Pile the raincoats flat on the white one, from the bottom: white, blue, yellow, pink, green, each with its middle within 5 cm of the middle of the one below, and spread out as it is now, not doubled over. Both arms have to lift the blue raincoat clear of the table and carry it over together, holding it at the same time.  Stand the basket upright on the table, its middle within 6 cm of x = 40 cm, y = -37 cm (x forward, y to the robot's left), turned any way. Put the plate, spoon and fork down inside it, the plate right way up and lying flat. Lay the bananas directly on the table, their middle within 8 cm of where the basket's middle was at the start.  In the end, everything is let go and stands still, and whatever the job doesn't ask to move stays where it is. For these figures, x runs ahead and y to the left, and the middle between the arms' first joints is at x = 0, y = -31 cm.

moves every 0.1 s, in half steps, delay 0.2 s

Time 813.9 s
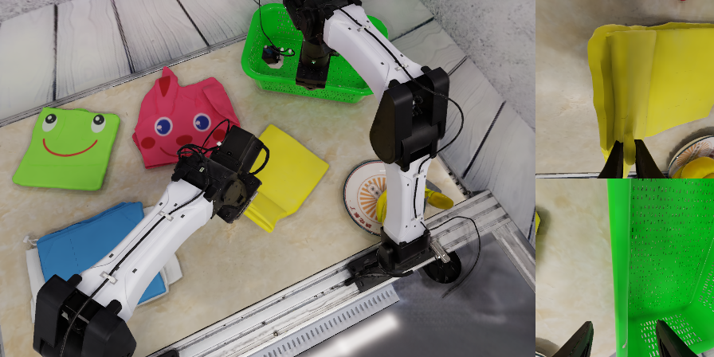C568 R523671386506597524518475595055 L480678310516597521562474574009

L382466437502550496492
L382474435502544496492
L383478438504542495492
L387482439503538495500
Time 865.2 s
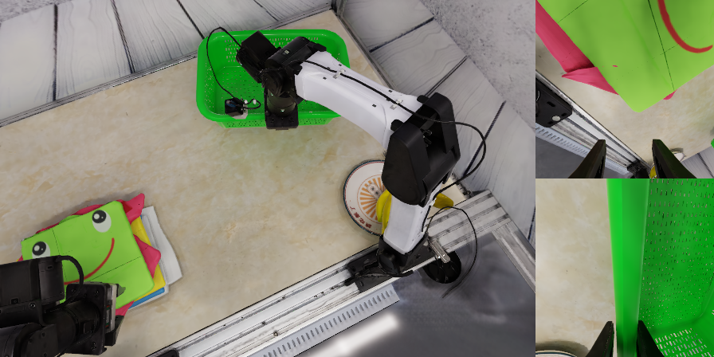C568 R500672355497597524494475597018 L431664256516595527505472596042

R443522386501492494490 L572502531549582489492
R446528392501492494490 L574506536548576491494
R452534394500492491490 L580506537547572493500
R461546412500496491490 L575508537542558495500
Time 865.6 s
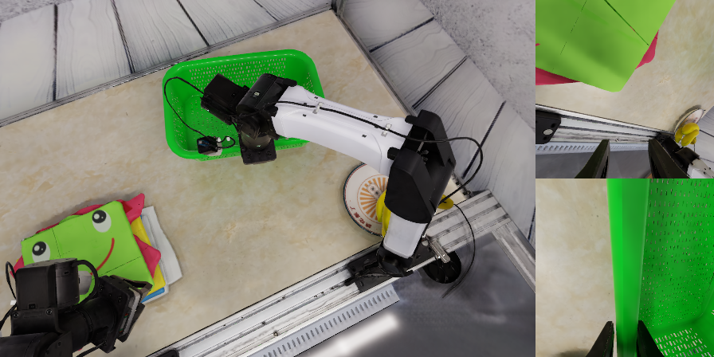C568 R487672336493597524483475595018 L441665260533588535539454580034

R469558429501498489490 L567506537537544495500
R483568455501502487490 L543504531527526495500
R493580472502504486490 L524500524518514495500
R507588490501506483490 L512498517512506497500
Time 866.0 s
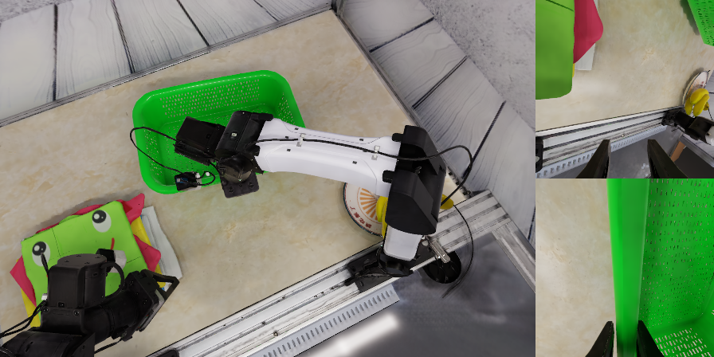C568 R477672320488597523475475593018 L452667263545581537558442557033

R512586499502508486490 L509502509508504497500
R514572504502508486490 L506504505505504498500
R514556504503506488490 L505506503
R512546503501506487529 L505504503
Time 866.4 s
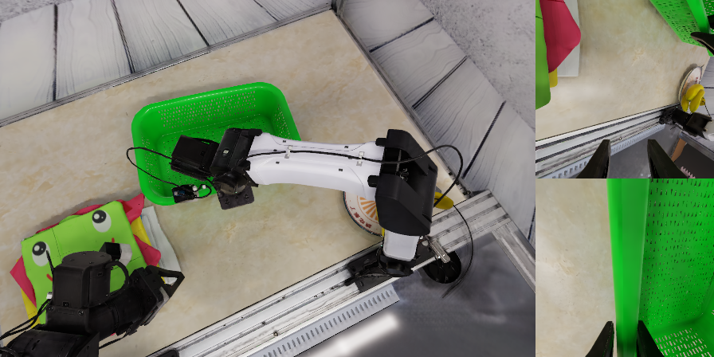C568 R476679317489597523475475593018 L453667265547579540559438552033

R515546500502504486529 L505502503
R519546498500504485522
R523548493497504483500
R525548489495504482500
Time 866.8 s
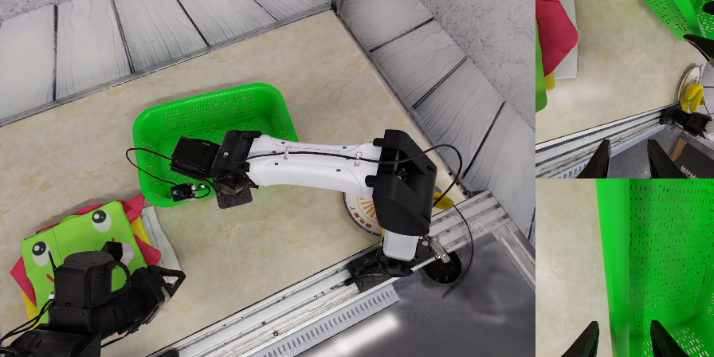C568 R474679319487596526476472593045 L454667266548578540559437551033

R522538490494502484500
R517506488496500489500
R513476486
R510448483
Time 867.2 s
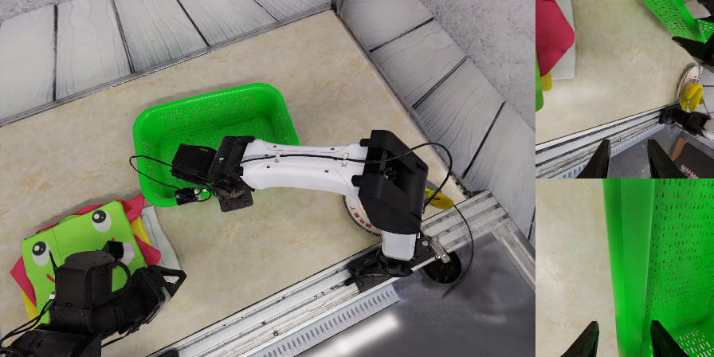C568 R476685318493597525476474594045 L454667266548578541560437550033

R506422483
R502414486
R506418487
R511436490
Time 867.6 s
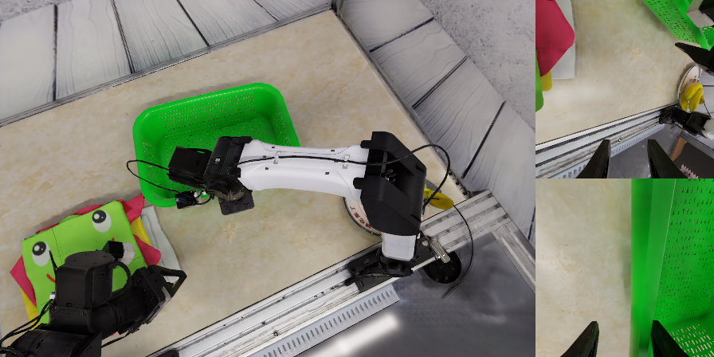C568 R477681316497597524475476594045 L454667266548578541560437550033

R511452494
R510464498
R504466500501500507500
R500466500501500507500
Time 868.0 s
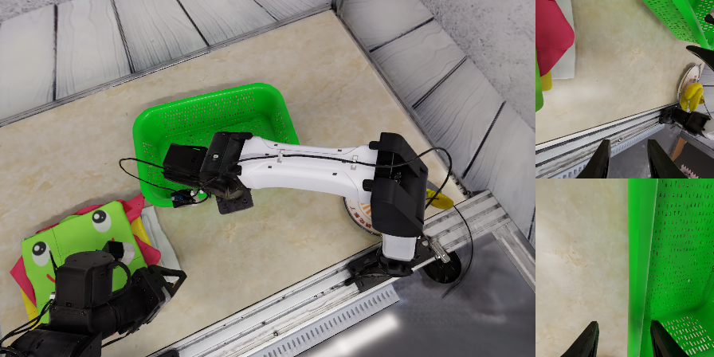C568 R478676314497597524475476594045 L454667266548578541560437550033

R500466500503500508500
R499470502501500507500
R497478501
R497490501
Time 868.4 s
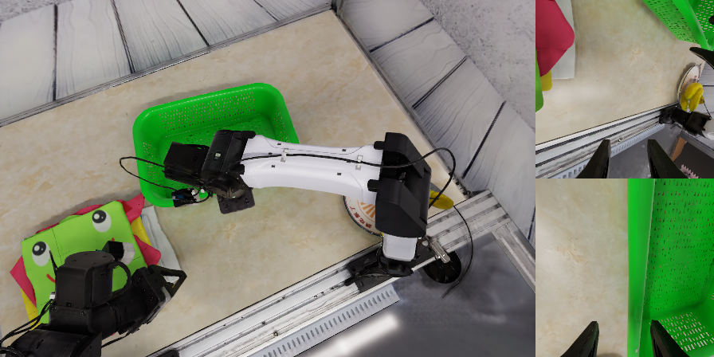C568 R478674314496597524475476594045 L454667266548578541560437550033

hold
R500504500
R500504500
R500504500
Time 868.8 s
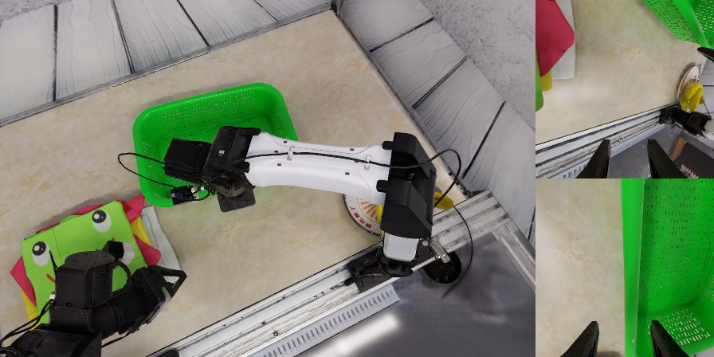C568 R478672314495597525476475594045 L454667266548578540560437550033

R500504500
R500504500
R500504500
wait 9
R518498499499514502500
R535494501496526505500
R564492501494544508500
R585482502493556515500
R590480502492572518500
R583482501491584520500
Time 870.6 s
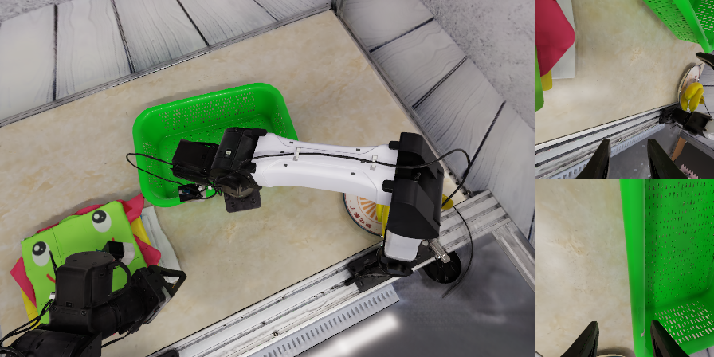C568 R484673314498597523486477596045 L454667266548578540560437550033

R581490500489594519500
R591500498486598516500
R601500496486600516500
R604496495485602517500
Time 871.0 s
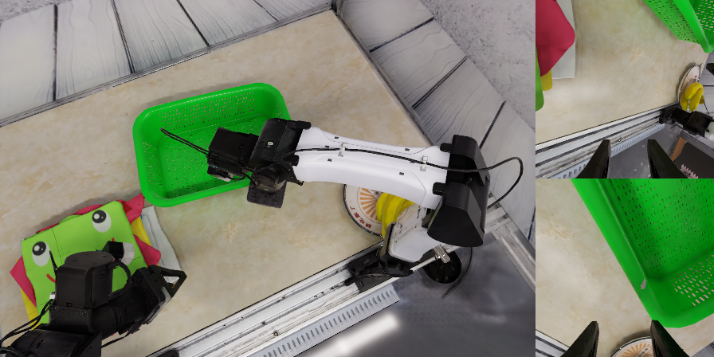C568 R498670315497598521526480594045 L454667266548578540560437550033

R604496495485602517500
R602498494486600516500
R601500491485600513506
R601502491486598511506
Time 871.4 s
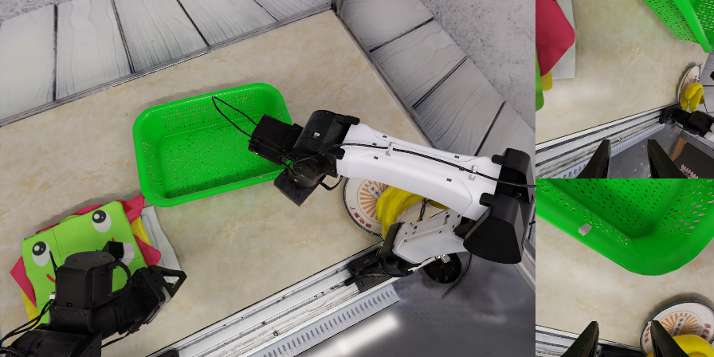C568 R514670316498599516570490571045 L454667266548578540560437550033

R601502491487598509514
R602502490486598507511
R600504489485596504516
R598504488485596504511
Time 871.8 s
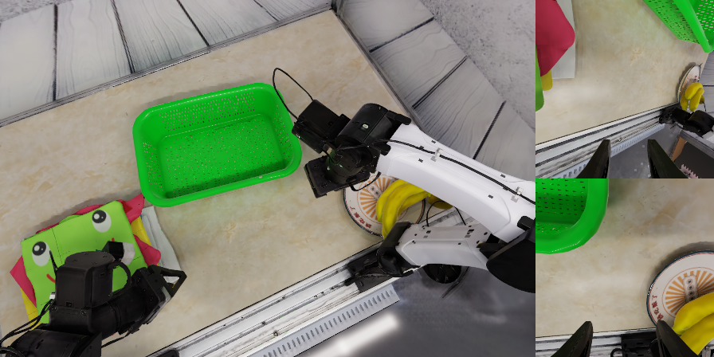C568 R530669317498599512596499528058 L454667266548578540560437550033

R593508485486594502515
R589508484486594502510
R589514484486588502512
R593520485486582502507
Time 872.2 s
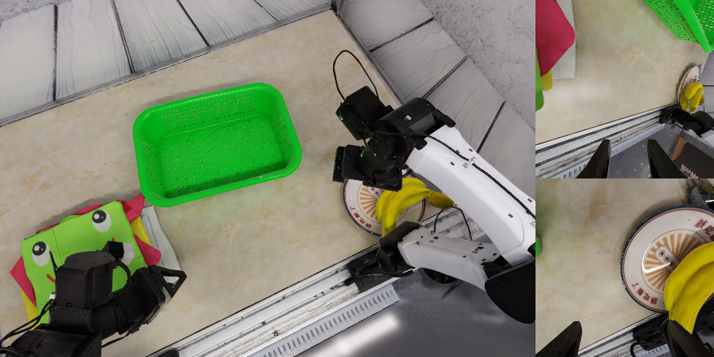C568 R545669318499600508597503477078 L454667266548578540560437550033

R595534484488568501500
R597546485488554501500
R578544489493536501500
R558538498497522501500
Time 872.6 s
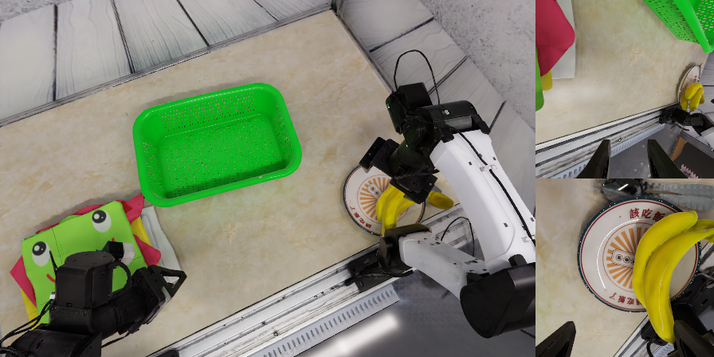C568 R562673317500600502576501435087 L454667266548578540560437550033

R529522504
R511514505
R501508503
R500506500
